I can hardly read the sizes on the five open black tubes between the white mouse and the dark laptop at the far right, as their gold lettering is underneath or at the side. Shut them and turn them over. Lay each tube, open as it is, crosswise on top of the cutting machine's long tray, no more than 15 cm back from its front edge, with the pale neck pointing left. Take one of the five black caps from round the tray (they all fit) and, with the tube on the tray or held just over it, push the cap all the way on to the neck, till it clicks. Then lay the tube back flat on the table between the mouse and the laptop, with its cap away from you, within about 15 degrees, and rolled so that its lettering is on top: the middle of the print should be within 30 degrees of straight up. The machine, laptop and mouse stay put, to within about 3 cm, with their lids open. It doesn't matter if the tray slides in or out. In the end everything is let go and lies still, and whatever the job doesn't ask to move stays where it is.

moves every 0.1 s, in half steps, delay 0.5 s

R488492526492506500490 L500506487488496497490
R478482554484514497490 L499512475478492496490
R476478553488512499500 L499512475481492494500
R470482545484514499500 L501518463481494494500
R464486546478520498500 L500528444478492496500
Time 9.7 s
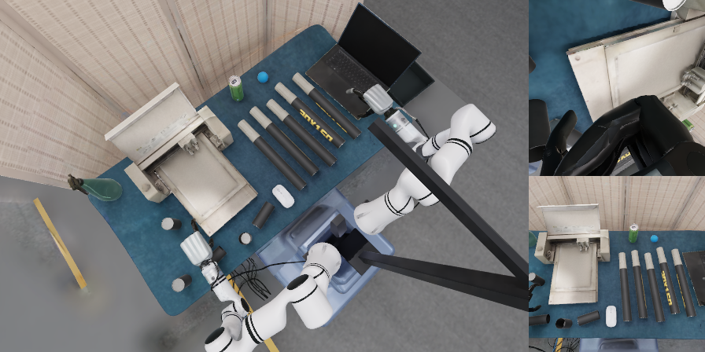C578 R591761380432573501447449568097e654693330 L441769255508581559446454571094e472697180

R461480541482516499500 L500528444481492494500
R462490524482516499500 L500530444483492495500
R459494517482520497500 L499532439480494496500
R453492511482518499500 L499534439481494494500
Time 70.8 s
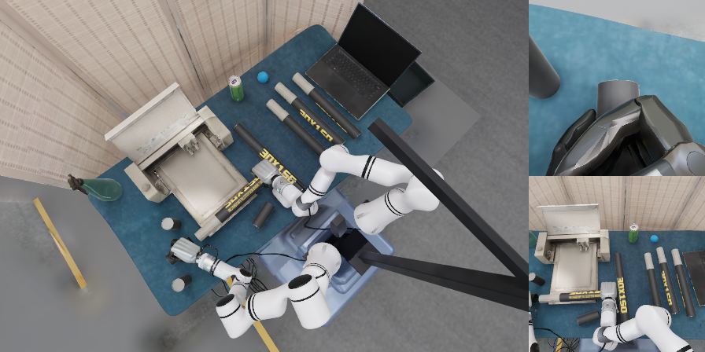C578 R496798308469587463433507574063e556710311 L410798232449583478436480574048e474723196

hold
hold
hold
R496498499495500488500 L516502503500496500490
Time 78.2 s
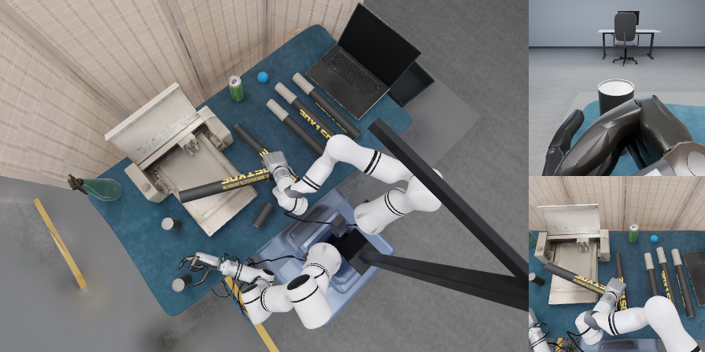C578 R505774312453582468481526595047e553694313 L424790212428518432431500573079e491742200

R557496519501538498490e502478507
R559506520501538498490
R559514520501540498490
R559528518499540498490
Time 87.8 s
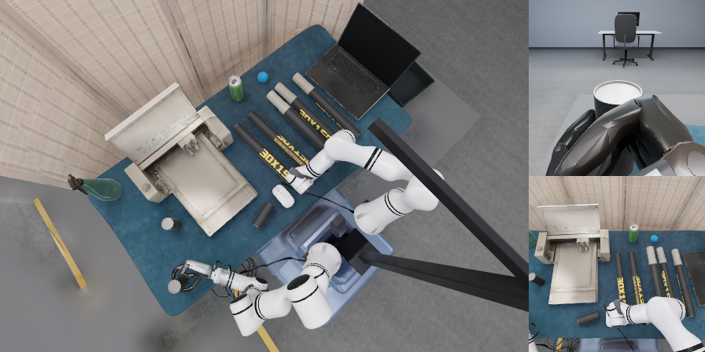C578 R566789341467586539572497569047e558701320 L417782206428518432431500573047e482732193

R489494495486464511490 L490494514525500472490
R483496489485464510490 L488502519525500472490
R477496487485464510490 L487506521527500471490
R469498485483466508490 L485510523526502470490
R468498482483466508490 L482514526526502470490
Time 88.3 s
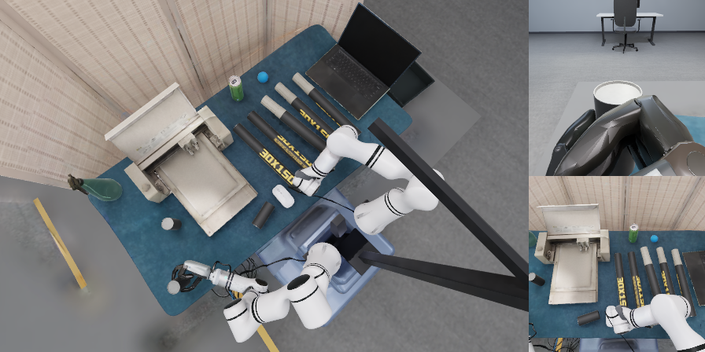C578 R565788340455586525557506582047e560696323 L416781206433538437432500573047e477723190

R460498480483464508490 L481516528525500472490
R459498477482464505490 L483516530525500472490
R449498474482466505490 L484520533526502470490
R447500474482466503490 L482522532525502472490
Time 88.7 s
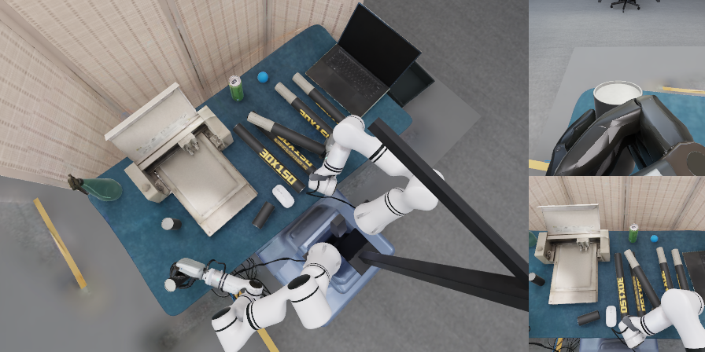C578 R560787338447585503534519592047e563689328 L414783211443563447432501574047e471711188

R440500470482466503490 L482522532523502471490
R436500469482466503490 L482522532523502471490
R430500469480466503490 L485520531524502474490
R427500470481466501490 L487522530524502474490
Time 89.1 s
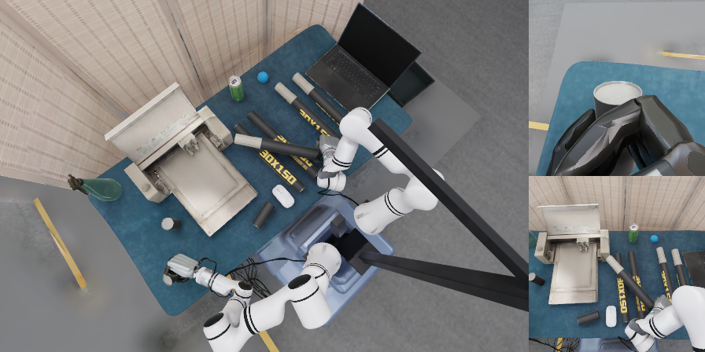C578 R553787334447583482513529595047e566684330 L411786216457581460432500574047e469703187

R453500482489482503490 L493512517513502485490
R456500479489484501490 L494510513511502484490
R443504473487472496490 L497518524519500477490
R449500476487480500490 L492512512511502484490
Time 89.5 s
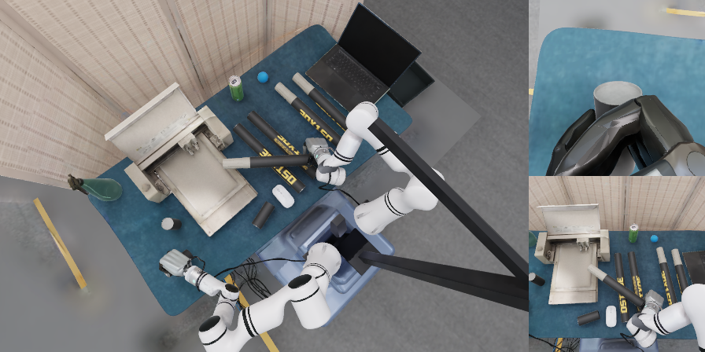C578 R539787327457578456485543589047e569680332 L408792223478595480433500574047e468696187

R451500477487482500490 L499512512513502483490
R444504471485474495490 L504516520521500477490
R447502476487482500490 L499512510513502485490
R450504473488482499490 L505512510513502483490
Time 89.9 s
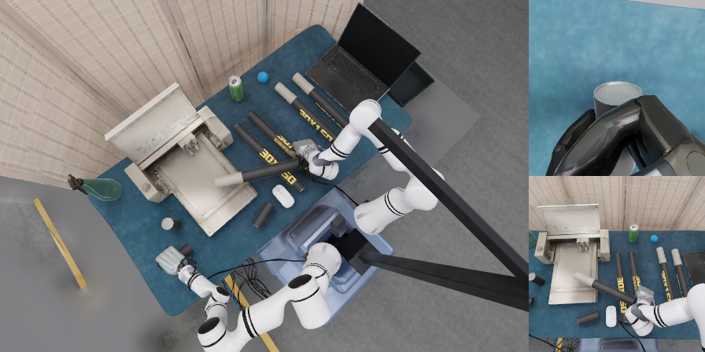C578 R529787323466575443472550582047e569678332 L407795227491599491433500575047e468695187

R444508471486472492490 L511512514519500477490
R447502474488482499490e487526494 L507510506511502484490
R451506475486484498490 L502506501
R449512476486470490490
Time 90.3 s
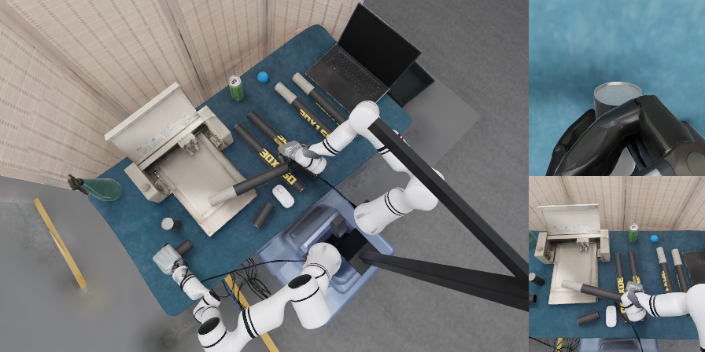C578 R520788320475571434462556574047e568679331 L408797230502600502434500575047e468696187

R432512469488484497490
R439514465493500502490
R456514472
R475508486
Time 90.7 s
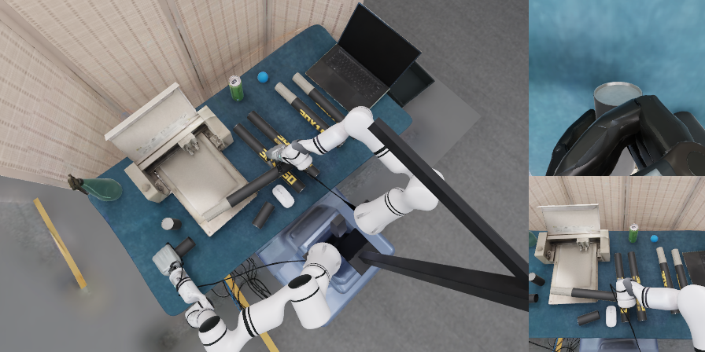C578 R512789316494568427453563562047e564684328 L409798232513598511434500575047e468697187

R483512489
R484518491
R483518487
R485514487
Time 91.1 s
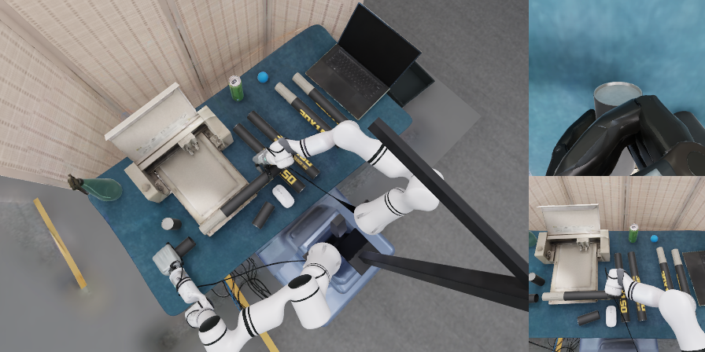C578 R500792312500564423450566556047e559692322 L409798232513598511434500575047e468697187

R490508491
R495510494499498498490
R497512495
R498512493501502498490
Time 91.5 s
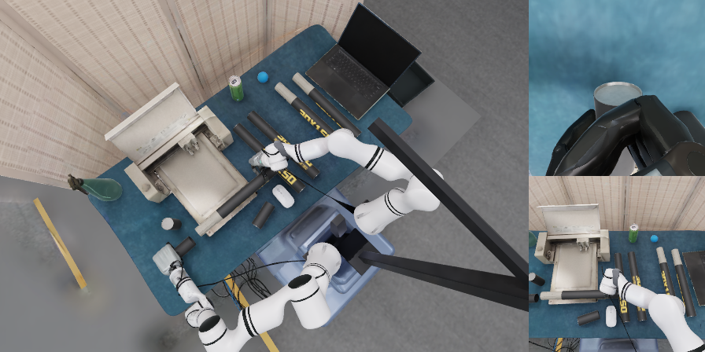C578 R497795311499564423450566556047e556696317 L409798232513598511434500575047e468697187

R500510494
R499508496
R499506498501500498529
R498504499500500500529
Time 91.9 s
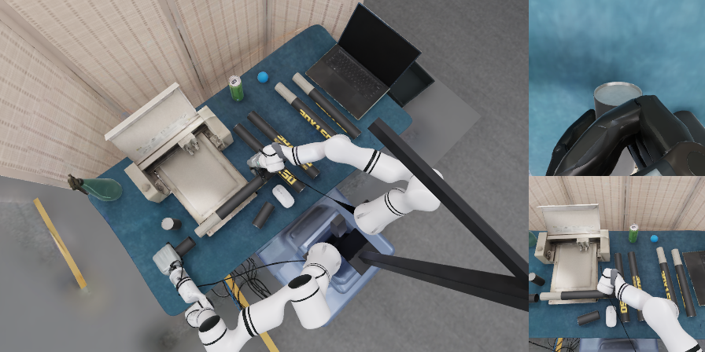C578 R496797310501565424450567556047e555699315 L409798232513598511434500575047e468697187

R499500496500500500519
R501500498500498500506
hold
hold
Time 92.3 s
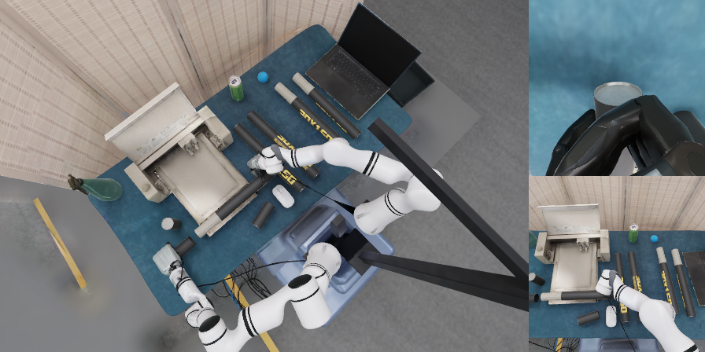C578 R496798310501565424451567557055e554700313 L409798232513598511434500575047e468697187

hold
hold
Re510526509
Re519554512
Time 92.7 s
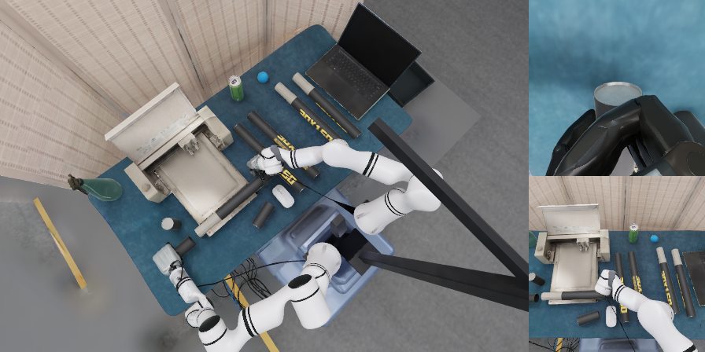C578 R496798310501565424451567556064e554702313 L409798232513598511434500575047e468697187

Re522568502
Re517562491
R516508503497506495500
R532518505497508491500
R532520505498504491500
R520514502498502493500
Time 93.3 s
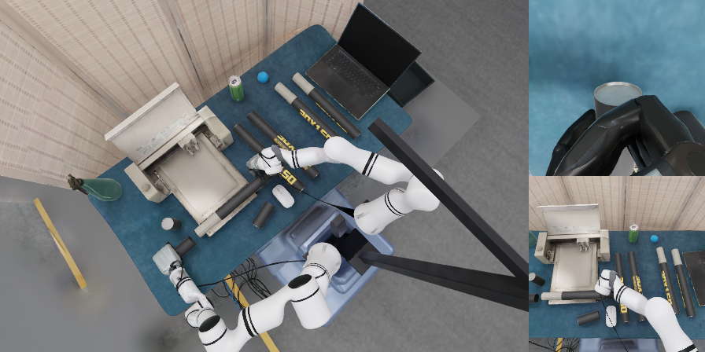C578 R494797309502566425448565556064e556707314 L409798232513598511434500575047e468697187

R510506501
hold
hold
hold
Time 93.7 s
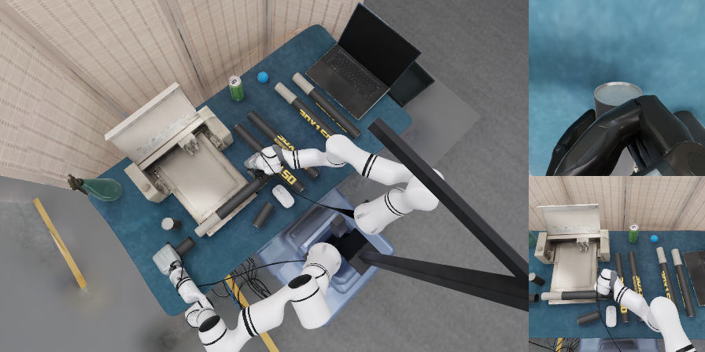C578 R494798310501565424450566556064e557711313 L409798232513598511434500575047e468697187

hold
hold
R499496504509504513500
R496492507518506524500
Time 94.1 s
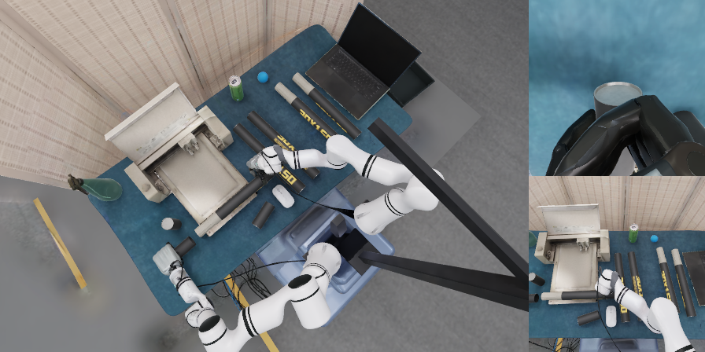C578 R496798310501565424451567556064e557712313 L409798232513598511434500575047e468697187

R503492511523502528500
R505492512523504530500
R507496506526502526500
R506498502529500523500e508504507
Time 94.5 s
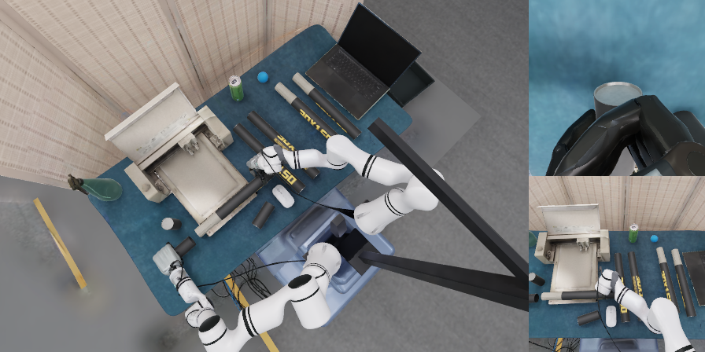C578 R495798309496566425450564558064e560714315 L409798232513598511434500575047e468697187

R506504493532496518500e490498491
R507506498536494513500
R504508495538494511500
R504510495539496509500
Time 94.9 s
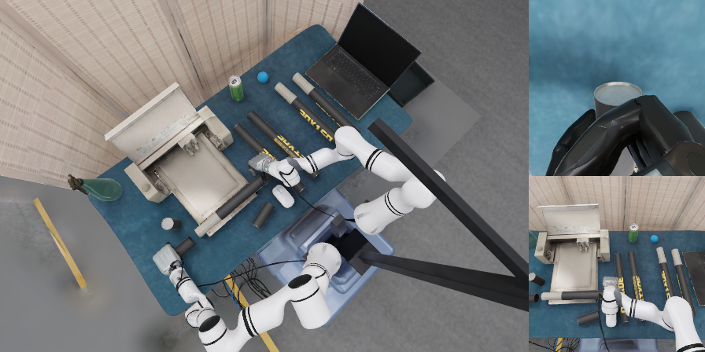C578 R495796312479575437442542570064e567718322 L409798232513598511434500575047e468697187

R501508496524496505460e477502464
R501502498508498500460e486490490
R499498504502500499478
R499498502500500500481
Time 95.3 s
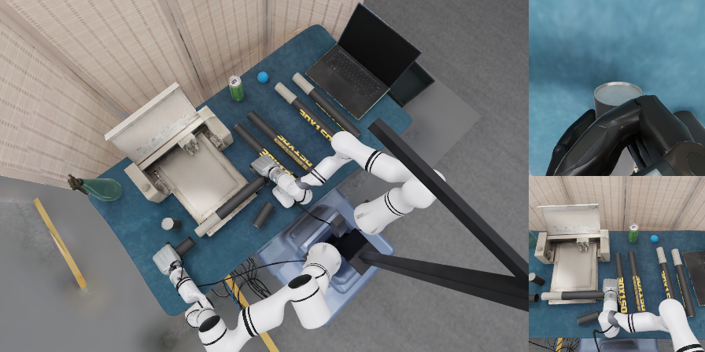C578 R496798310470586458437515576064e565720318 L409798232513598511434500575047e468697187

R500498500500500500481
R498498499500500500481
hold
hold
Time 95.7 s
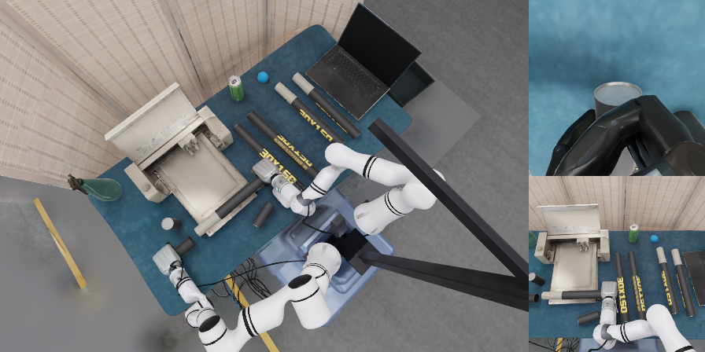C578 R496798310469588464436509576047e563721314 L409798232513598511434500575047e468697187

R500494500489500501490
R500486500480498503490
R499488504477500493490
R498496499475498484490e497458530
R495498496472498481490e493454523
R496498499475498480490
R494498498475500480490
